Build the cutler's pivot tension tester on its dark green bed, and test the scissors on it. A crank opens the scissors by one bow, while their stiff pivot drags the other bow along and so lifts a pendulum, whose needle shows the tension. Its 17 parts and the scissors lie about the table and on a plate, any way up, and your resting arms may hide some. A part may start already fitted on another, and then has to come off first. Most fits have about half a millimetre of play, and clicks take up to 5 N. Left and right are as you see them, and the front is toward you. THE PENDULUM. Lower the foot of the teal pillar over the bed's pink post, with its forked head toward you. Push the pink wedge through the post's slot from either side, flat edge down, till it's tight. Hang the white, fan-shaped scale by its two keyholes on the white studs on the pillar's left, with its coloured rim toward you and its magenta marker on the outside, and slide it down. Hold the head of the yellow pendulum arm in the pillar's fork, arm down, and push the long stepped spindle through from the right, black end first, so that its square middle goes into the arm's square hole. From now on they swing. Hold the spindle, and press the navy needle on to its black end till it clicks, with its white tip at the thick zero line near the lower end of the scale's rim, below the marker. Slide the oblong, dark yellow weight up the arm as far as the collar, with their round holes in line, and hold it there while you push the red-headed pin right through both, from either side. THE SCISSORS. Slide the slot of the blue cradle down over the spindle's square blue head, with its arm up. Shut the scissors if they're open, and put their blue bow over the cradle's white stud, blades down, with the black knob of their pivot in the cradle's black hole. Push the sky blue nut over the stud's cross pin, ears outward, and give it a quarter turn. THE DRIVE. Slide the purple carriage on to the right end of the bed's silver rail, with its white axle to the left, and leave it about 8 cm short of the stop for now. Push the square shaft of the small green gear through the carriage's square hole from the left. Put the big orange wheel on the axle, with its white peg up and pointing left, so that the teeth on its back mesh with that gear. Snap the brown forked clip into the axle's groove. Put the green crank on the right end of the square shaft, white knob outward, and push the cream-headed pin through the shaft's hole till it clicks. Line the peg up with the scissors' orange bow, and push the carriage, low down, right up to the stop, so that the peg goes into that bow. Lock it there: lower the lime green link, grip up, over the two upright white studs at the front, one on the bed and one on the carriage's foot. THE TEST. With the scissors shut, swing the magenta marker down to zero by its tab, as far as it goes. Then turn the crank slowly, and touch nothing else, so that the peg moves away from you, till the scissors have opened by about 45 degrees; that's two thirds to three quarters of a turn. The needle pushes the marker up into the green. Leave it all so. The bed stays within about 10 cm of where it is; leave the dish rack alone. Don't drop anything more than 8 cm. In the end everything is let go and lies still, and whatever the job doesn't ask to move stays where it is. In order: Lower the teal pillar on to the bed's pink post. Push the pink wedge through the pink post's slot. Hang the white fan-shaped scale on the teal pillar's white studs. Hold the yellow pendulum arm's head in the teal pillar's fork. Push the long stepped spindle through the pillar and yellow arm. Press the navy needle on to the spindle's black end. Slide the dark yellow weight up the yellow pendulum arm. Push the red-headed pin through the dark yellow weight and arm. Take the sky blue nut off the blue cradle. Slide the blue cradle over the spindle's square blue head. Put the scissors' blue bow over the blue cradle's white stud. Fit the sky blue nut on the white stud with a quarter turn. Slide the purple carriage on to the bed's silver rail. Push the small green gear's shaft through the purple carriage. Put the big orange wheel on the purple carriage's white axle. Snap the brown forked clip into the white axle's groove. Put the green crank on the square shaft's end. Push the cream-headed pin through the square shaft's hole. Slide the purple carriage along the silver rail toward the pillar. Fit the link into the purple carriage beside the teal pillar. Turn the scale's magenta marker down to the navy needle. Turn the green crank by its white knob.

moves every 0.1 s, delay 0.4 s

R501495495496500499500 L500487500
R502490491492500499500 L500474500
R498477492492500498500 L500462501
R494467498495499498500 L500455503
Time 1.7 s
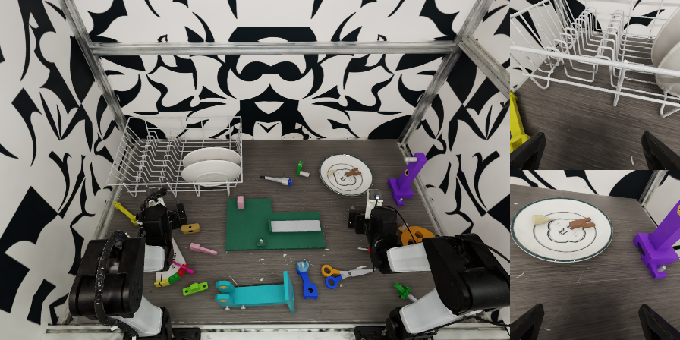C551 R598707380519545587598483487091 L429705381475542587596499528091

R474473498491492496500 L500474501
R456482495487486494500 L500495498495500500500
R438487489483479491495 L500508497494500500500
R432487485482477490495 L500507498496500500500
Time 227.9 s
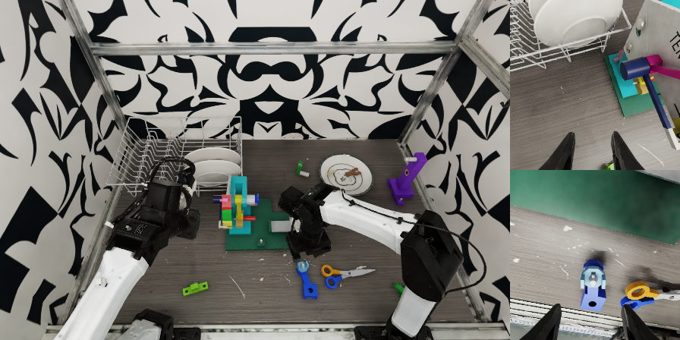C551 R540703336500599486597504525057 L462671352516577562597500475033

R501523493
R500515494
R498509497
R498507496
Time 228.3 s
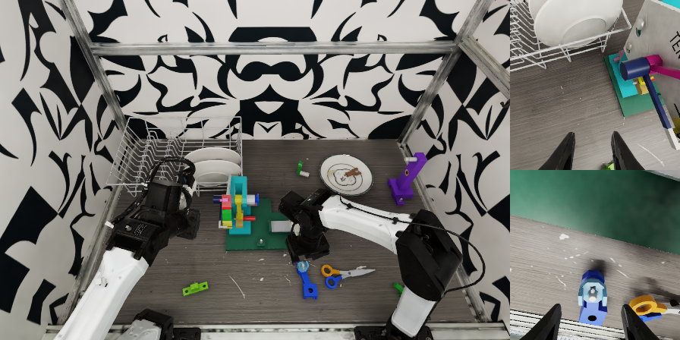C551 R540710335499599486597504525057 L462671352516577562597500475033

R499507495
R500507495
R500506495
R500505496
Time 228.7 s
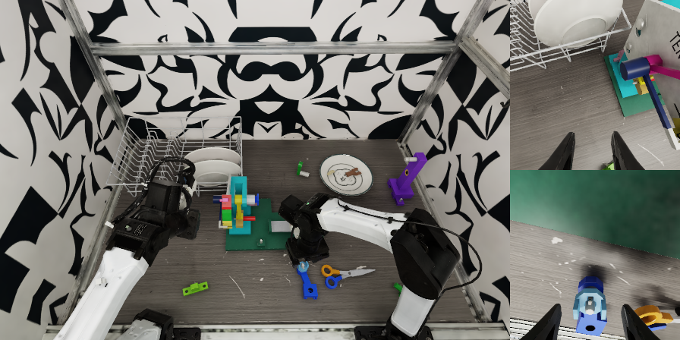C551 R540712335499599486597504525057 L462671352516577562597500475033

R499503498
R499501498
hold
hold
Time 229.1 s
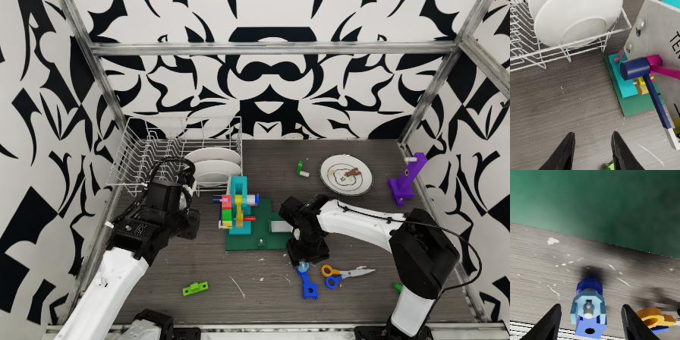C551 R541713335500599486597504523057 L462671352516577562597500475033

R500500499500500500460
R500500500500500500460
R500500500500500500478
R500499500500500500488
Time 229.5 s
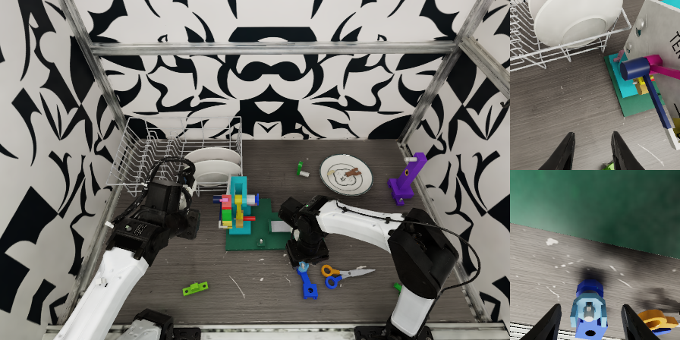C551 R541714335500599486597503523057 L462671352516577562597500475033

R500499500500500500488
R500499500500500500488
hold
hold
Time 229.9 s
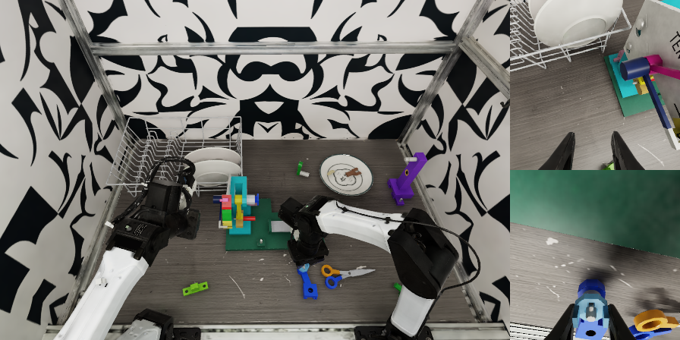C551 R540714334500599486597503523030 L462671352516577562597500475033

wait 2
R499499501
R498499501
R498499502
R498498502501500501490
R498494503
R499489503
R499485504500500500490
R499481504
R499479505
R501479504
R502483503
R501487503
R501491502
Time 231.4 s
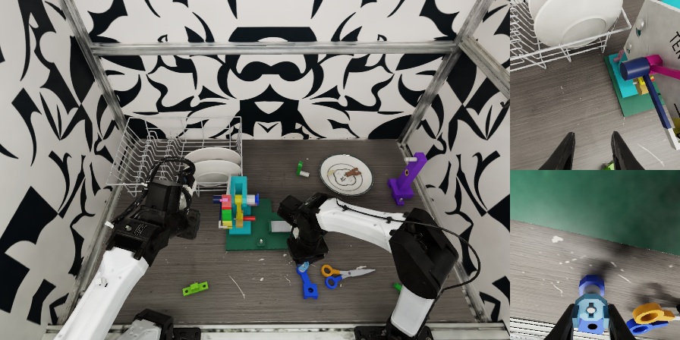C551 R540711335500599485597503523030 L462671352516577562597500475033

R501491503
R500492504
R500492504
R499492504
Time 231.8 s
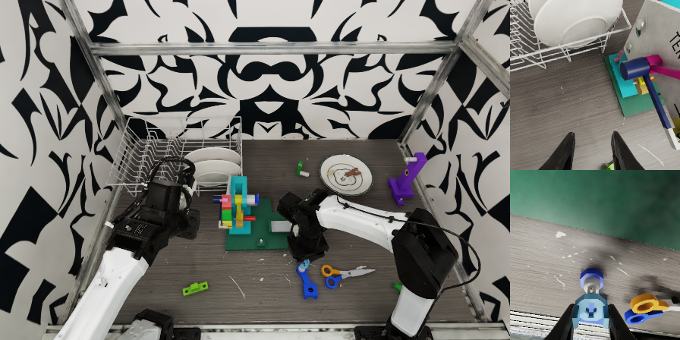C551 R540709335501599484597503523030 L462671352516577562597500475033

R500493504
R500495503
R501497502
R500500500
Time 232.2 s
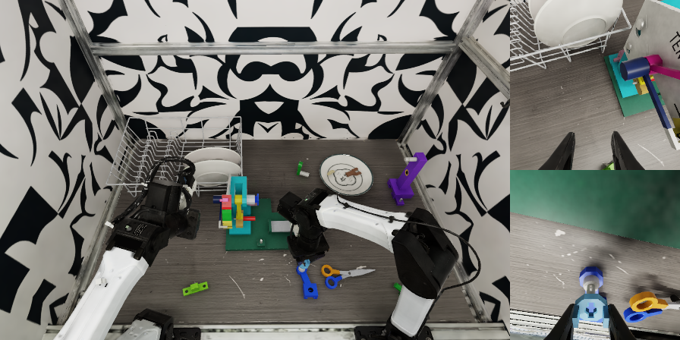C551 R540708335501599484597502523030 L462671352516577562597500475033

hold
hold
R492497496502498500490
R484493492505496500490
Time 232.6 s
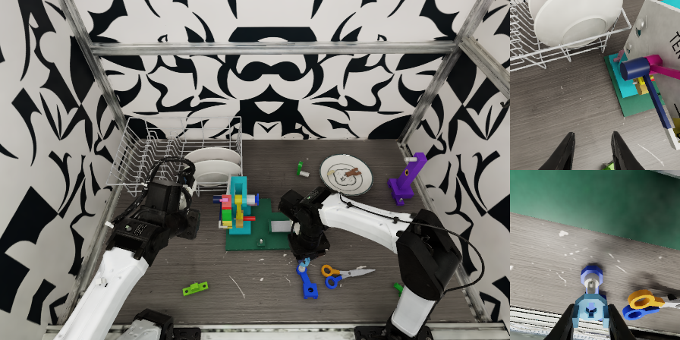C551 R540706336500599485597504524030 L462671352516577562597500475033

R470493494509490502490
R460495497514485503490
R462505511515483504490
R467516523516483504490
R477525526512488502490
R484532523509492500490
R492534513504496498490
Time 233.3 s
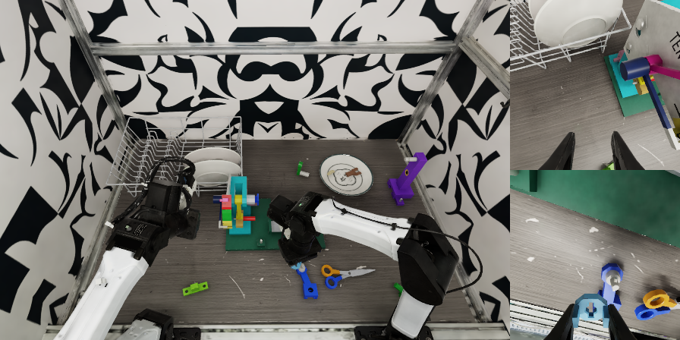C551 R532704333498600493593504535030 L462671352516577562597500475033

R499535505501498497490
R503530500500499496490
R504525499500499496490
R502518500
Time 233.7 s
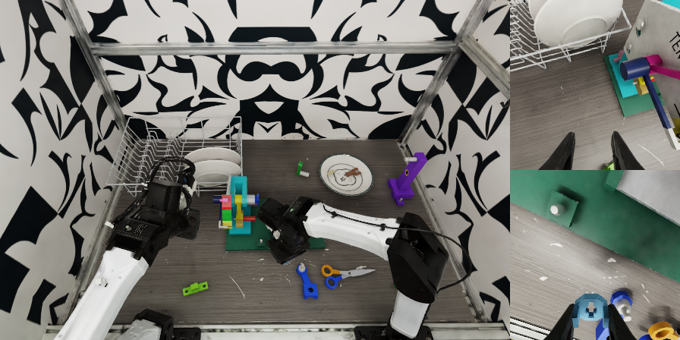C551 R525708338495600503589503546030 L462671352516577562597500475033

R501515500
R502515499
R502515499499499497490
R503514499
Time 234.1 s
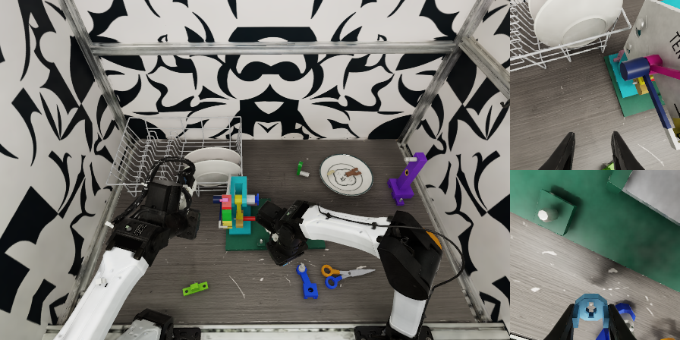C551 R525712339496600503588502547030 L462671352516577562597500475033

R502510499
R500504500
hold
hold
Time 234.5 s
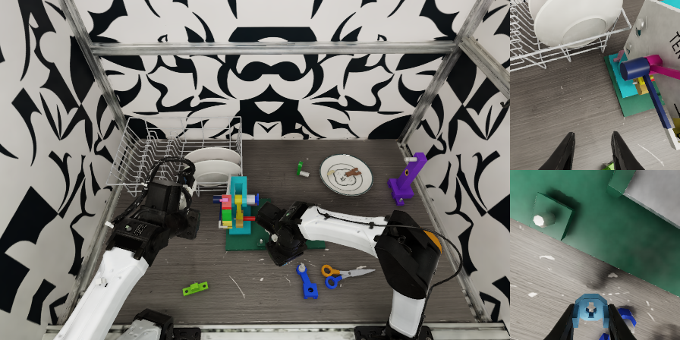C551 R525715339498600503588501547030 L462671352516577562597500475033

hold
hold
R500501500
R500503500501500500490
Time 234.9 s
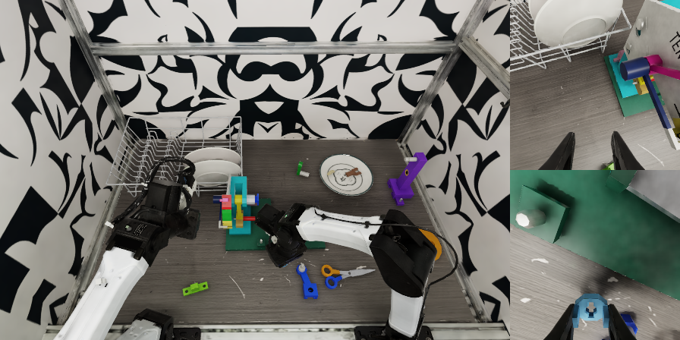C551 R525716339498600503588500548030 L462671352516577562597500475033

R500506500
R501508499501501500490
R502510498
R501511498
R500509499
R500506499
R500503499
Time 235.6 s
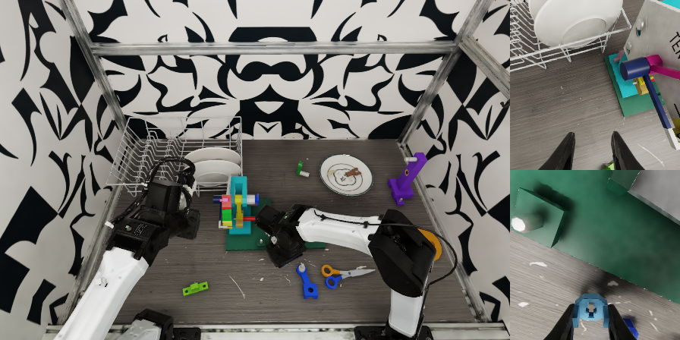C551 R525717339498600504588500548030 L462671352516577562597500475033

R500501498
R501501498
R501501498
R501501498
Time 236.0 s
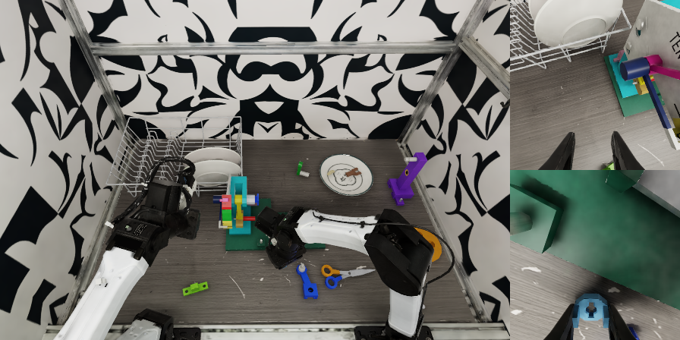C551 R525720339498600504588500548030 L462671352516577562597500475033

R501501498
R501501498
R500500500
hold
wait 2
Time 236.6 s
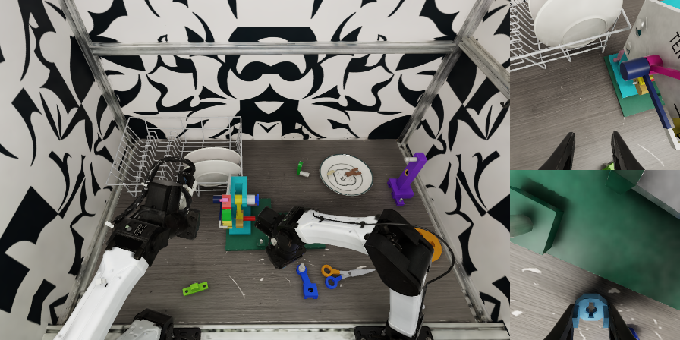C551 R525720340498600504588500547030 L462671352516577562597500475033

R500500500500500500519
R500500500500500500519
R500500500500500500514
hold
hold
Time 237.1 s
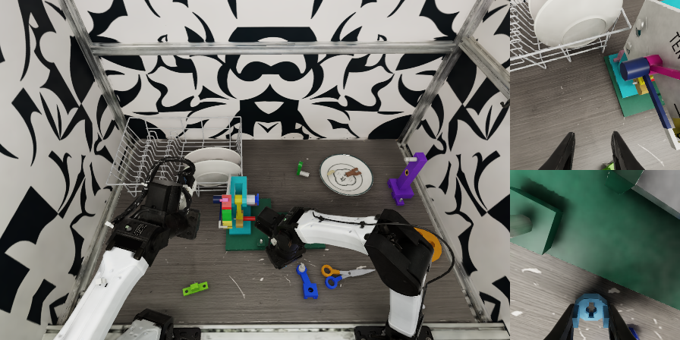C551 R525720340498600504588500547034 L462671352516577562597500475033

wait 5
R503489497499500499500
R507478494498500497500
R509469492497500497500
R507460493498501500500
R508459492495503501500
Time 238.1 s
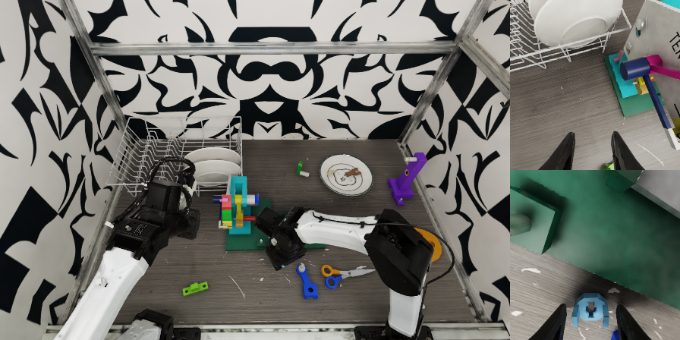C551 R526720339498600504588500547047 L462671352516577562597500475033

R511462490491506501500
R515468487488508500500
R520472485486510499500
R524473483484512499500
